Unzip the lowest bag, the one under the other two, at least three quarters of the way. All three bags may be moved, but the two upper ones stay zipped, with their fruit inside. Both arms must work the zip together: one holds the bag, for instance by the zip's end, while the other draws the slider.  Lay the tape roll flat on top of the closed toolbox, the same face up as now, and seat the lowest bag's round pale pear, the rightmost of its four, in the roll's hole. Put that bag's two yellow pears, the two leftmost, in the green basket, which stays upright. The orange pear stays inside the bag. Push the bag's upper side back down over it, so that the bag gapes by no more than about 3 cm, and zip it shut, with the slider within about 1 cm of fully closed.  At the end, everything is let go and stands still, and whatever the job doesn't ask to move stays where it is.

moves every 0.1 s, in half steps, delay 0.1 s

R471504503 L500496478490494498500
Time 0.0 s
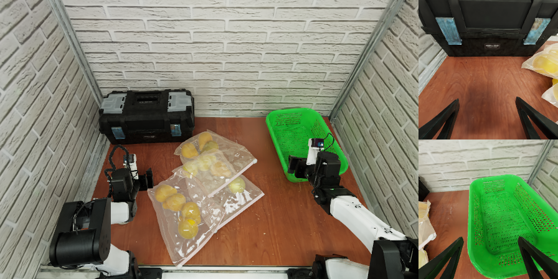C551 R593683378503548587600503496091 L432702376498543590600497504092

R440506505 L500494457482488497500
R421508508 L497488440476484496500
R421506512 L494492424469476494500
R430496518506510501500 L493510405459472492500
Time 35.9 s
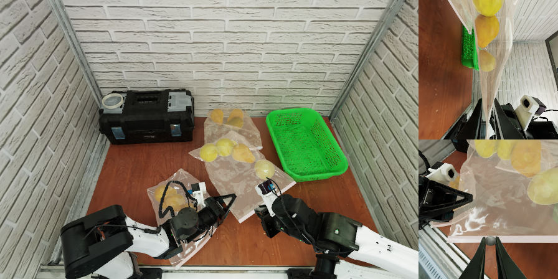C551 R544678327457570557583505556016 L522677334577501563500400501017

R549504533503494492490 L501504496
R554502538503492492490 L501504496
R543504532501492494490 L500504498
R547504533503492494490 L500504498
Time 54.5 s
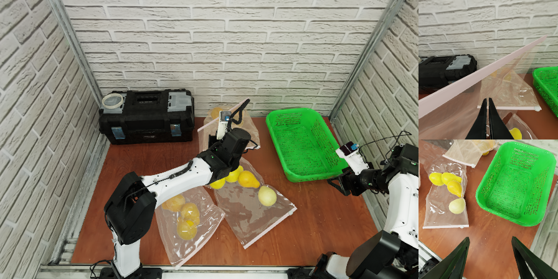C551 R610670351468578554585499552070 L514658390493526596600507505006

L550470438500542502511
L552466440502544502511
L548474436501550506516
L551472434503554507510
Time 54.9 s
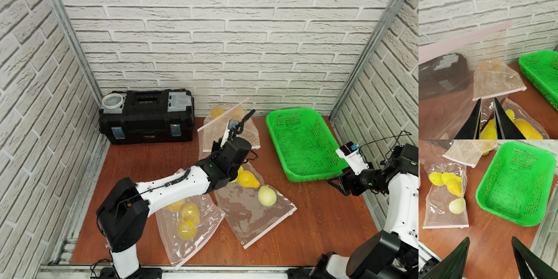C551 R610670351468578554585499552070 L520661382510531595598513486022

L552474436503556507513
L552476438503558507508
L552482440503558507513
L552486438501560506509
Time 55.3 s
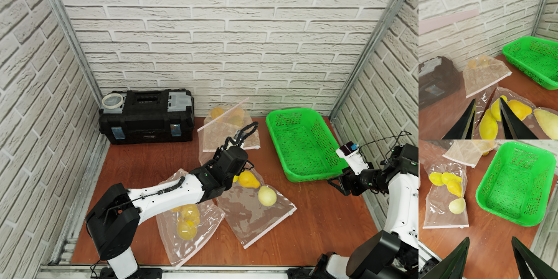C551 R610670351468578554585499552070 L525665373529537588590521462038

L552490438501560506513
L552492438501560504508
L550494438501560504512
L548496438501560504508
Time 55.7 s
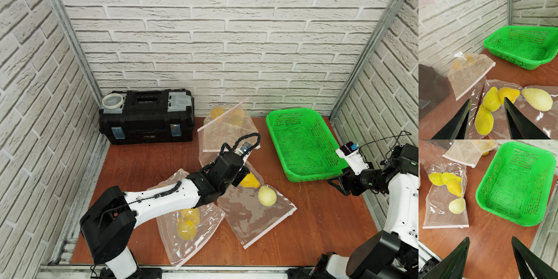C551 R610670351468578554585499552070 L529672366546545576575527439054

L548498440501560504513
L548498440503560505509
L547500443501560504512
L544506447501560504508
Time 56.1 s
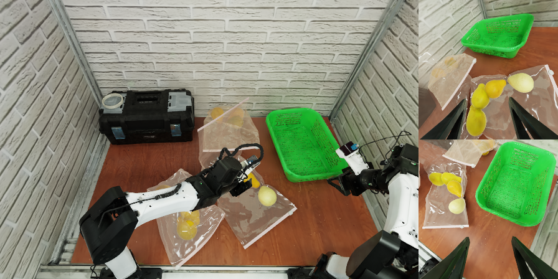C551 R610670351468578554585499552070 L534678358560552561554530421070

L541516453499560508509
L538530456498558512506
L538542458495560515500
L538536460496558513500
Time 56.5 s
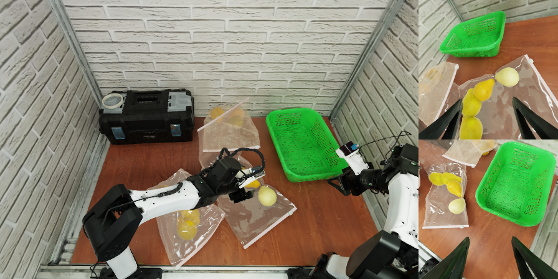C551 R610670351468578554585499552070 L538685353570557543530531410081

L534508470497544506500
L533494476500536500500
L533488477501530496500
L532492481499526496500
